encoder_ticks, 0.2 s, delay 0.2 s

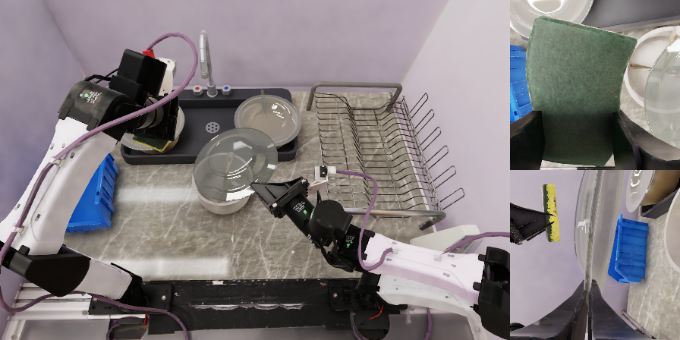R joints 59 58 22 33 23 80, 208 -19 249, 81 58 -1, 11 -17 -98, 4. L joints -26 86 105 -73 -19 -9, 314 209 325, 67 5 -74, -11 -98 -17, 53. Camera -121 9 860, 51 -3 -86, -2 -100 2
2723,2707,2299,2429,2314,2953,4,1754,3022,3245,1218,1828,1944,53

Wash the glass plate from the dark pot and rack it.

2695,2572,2356,2055,2431,2969,0,1914,3008,3260,1258,1926,2129,30
